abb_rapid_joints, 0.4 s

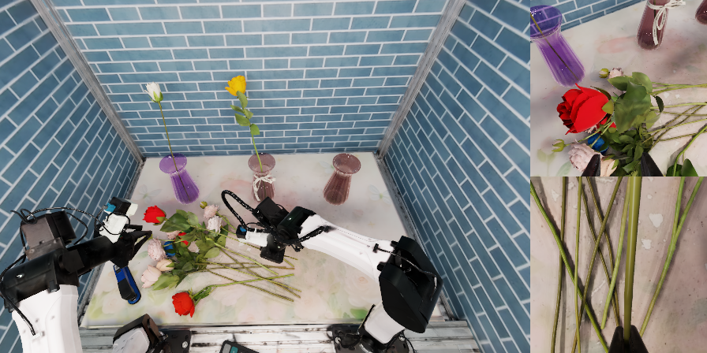R joints 47 96 70 -46 -9 -27, 232 -19 111, 8 33 -94, 97 -25 0, 4. L joints 28 51 64 -69 42 44, 221 295 286, 68 -40 -62, -51 -86 0, 30. Camera -60 -25 846, 63 0 -78, -2 -100 -2
T_ROB_R: MoveAbsJ [46.9,95.7,70.2,-46.4,-9.5,-27.1], vmax, fine, tool0;
T_ROB_R: g_MoveTo 3.6;
T_ROB_L: MoveAbsJ [28.0,50.6,64.0,-68.6,42.2,44.2], vmax, fine, tool0;
T_ROB_L: g_MoveTo 29.6;

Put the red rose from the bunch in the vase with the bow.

T_ROB_R: MoveAbsJ [43.6,91.8,62.6,-30.9,-15.3,-26.3], vmax, fine, tool0;
T_ROB_R: g_MoveTo 0.0;
T_ROB_L: MoveAbsJ [26.8,50.6,63.7,-67.5,42.7,43.0], vmax, fine, tool0;
T_ROB_L: g_MoveTo 30.0;
